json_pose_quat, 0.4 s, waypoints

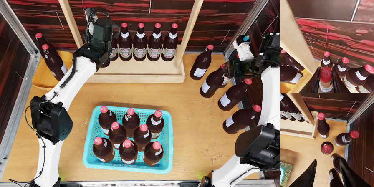R 444 -415 266, 56 9 -82, 17 -99 0, 57. L 618 163 299, 89 37 -28, 39 -92 2, 29. Camera -7 -12 867, 48 -4 -88, -1 -100 3
{"right": {"position": [0.444, -0.415, 0.266], "rotation": [0.022, -0.951, -0.080, -0.297], "gripper": 0.057}, "left": {"position": [0.618, 0.163, 0.299], "rotation": [0.110, -0.782, -0.166, -0.591], "gripper": 0.029}}

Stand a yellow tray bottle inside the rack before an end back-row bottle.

{"right": {"rotation": [0.022, -0.950, -0.081, -0.300]}, "left": {"position": [0.607, 0.182, 0.307], "rotation": [0.152, -0.765, -0.207, -0.591], "gripper": 0.000}}
